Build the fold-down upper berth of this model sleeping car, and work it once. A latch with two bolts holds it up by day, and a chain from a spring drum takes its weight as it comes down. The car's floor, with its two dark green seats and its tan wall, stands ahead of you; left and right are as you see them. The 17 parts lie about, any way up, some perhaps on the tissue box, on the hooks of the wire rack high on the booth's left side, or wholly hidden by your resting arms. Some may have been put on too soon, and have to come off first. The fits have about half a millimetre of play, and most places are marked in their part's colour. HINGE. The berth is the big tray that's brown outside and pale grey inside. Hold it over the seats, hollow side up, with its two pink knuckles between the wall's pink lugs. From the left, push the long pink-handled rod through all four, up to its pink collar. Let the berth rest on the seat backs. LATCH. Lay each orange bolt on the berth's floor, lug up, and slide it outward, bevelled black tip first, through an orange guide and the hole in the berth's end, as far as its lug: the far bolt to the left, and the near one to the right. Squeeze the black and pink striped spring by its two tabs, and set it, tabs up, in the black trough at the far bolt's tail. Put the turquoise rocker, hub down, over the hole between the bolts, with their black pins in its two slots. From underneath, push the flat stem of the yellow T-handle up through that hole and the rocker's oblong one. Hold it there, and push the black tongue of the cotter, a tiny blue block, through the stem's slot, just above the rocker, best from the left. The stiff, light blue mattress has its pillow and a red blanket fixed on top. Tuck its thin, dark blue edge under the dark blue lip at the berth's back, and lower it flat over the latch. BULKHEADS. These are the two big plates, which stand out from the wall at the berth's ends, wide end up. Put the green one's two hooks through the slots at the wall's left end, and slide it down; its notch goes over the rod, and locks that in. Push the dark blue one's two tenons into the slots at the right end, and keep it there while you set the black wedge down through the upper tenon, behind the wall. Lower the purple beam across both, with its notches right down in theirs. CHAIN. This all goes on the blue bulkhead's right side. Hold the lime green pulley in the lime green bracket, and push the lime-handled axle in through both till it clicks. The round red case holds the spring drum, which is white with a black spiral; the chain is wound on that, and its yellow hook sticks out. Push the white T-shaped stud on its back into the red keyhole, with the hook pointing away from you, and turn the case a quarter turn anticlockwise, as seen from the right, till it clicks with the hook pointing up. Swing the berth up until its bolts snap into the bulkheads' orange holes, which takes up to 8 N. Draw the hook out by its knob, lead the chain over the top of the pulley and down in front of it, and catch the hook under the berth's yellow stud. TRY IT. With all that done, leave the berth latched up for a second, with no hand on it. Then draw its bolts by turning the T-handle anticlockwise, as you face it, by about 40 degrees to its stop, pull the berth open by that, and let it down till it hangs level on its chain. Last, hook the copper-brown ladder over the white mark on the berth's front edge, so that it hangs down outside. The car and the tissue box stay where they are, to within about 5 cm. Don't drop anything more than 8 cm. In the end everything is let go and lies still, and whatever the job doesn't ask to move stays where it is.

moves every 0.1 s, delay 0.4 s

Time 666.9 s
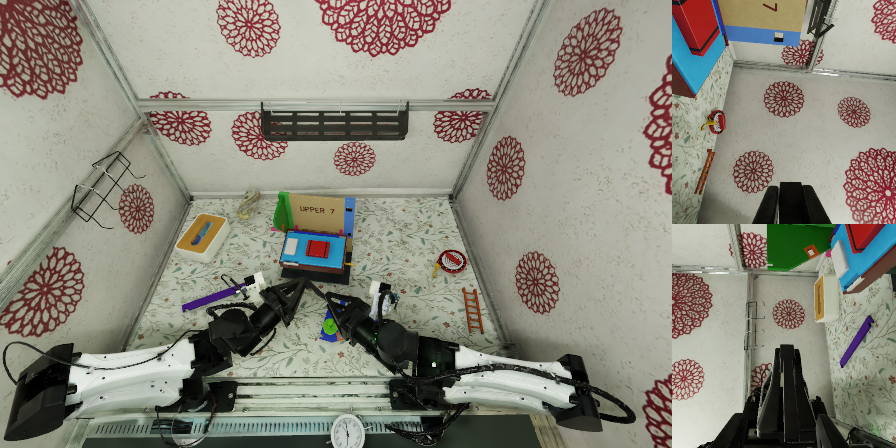C550 R496651326428510569509599495040 L480654340564498577492400504013

hold
hold
hold
hold
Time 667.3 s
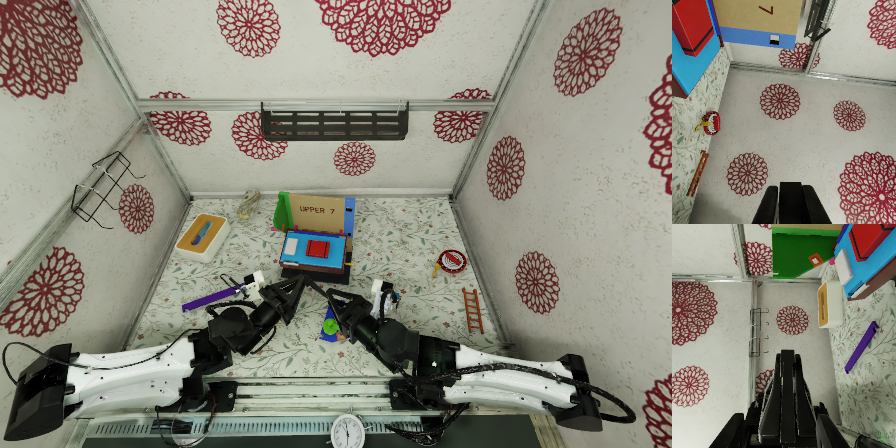C550 R496650327430510571508600494040 L480653340563497577490401505014

hold
R493501503500500499500
R488504507500500498500
R488504506
R489501507
R490496506
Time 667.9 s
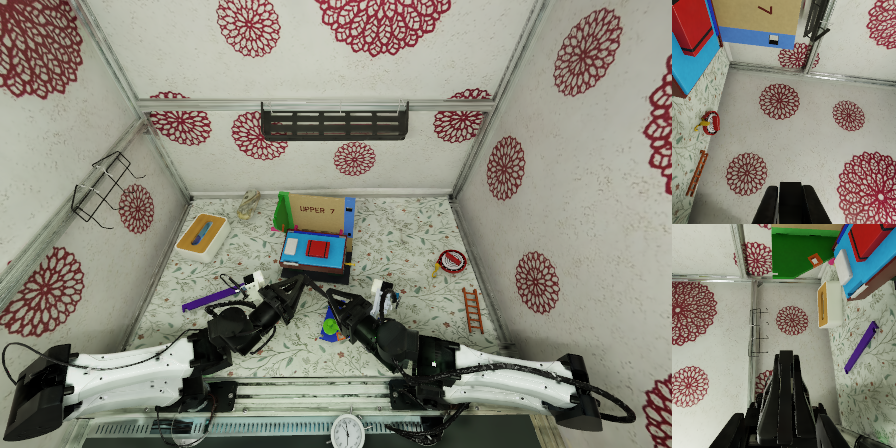C550 R496650327430510571508599494040 L480653340563497577489401505014

R491494506502498503500
R490495505502498502500
R491494504502498502500
R492493504502498502500
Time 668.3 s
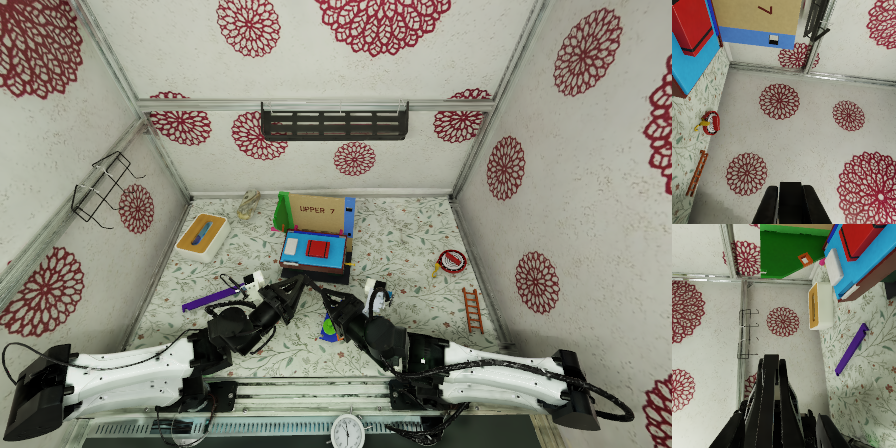C550 R493653329431514571513599493040 L480653340563497577489401505014

R493493505502498502500
R493493505503498502500
R493494504503498502500
R494494502503498502500
